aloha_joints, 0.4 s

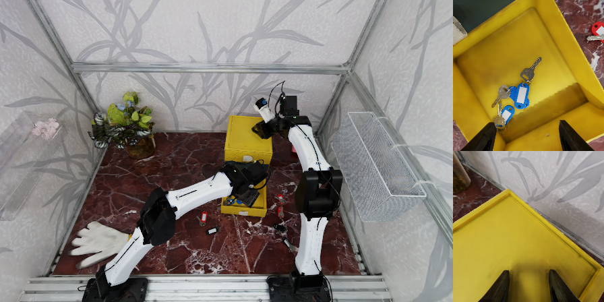R joints 4 122 118 -42 -29 -26, 561 -196 233, 58 50 -64, 65 -76 0, 45. L joints -57 137 125 -60 -11 -20, 318 -132 92, 32 -15 -93, -57 -82 -6, 70. Camera -108 -49 898, 63 -1 -78, 0 -100 1
[-0.998, 2.393, 2.187, -1.047, -0.198, -0.354, 0.76, 0.067, 2.136, 2.055, -0.735, -0.497, -0.456, 0.49]

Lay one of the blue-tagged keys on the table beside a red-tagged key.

[-0.928, 2.522, 2.398, -1.168, -0.019, 0.065, 0.77, 0.069, 2.149, 2.058, -0.763, -0.474, -0.452, 0.50]
